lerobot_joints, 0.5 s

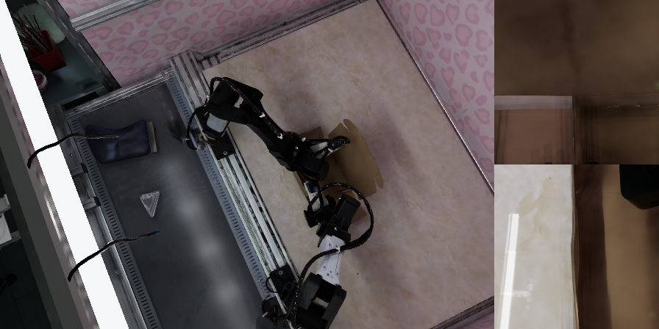R joints 37 84 36 -15 -33 -45, 184 -50 40, -3 66 -75, 100 1 -2, 2. L joints -54 98 48 -13 -34 -44, 286 72 31, 66 4 -75, 0 -100 -5, 20. Camera -79 -133 1386, 9 20 -98, 91 -42 0
{"right_j1.pos": 36.9, "right_j2.pos": 84.2, "right_j3.pos": 36.5, "right_j4.pos": -14.8, "right_j5.pos": -32.6, "right_j6.pos": -44.8, "right_grip.pos": 2, "left_j1.pos": -54.1, "left_j2.pos": 98.1, "left_j3.pos": 48.3, "left_j4.pos": -13.5, "left_j5.pos": -33.9, "left_j6.pos": -44.1, "left_grip.pos": 22}

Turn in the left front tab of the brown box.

{"right_j1.pos": 36.5, "right_j2.pos": 84.5, "right_j3.pos": 36.6, "right_j4.pos": -14.5, "right_j5.pos": -32.5, "right_j6.pos": -45.2, "right_grip.pos": 0, "left_j1.pos": -48.8, "left_j2.pos": 73.2, "left_j3.pos": 52.0, "left_j4.pos": -43.9, "left_j5.pos": -8.9, "left_j6.pos": -49.0, "left_grip.pos": 14}
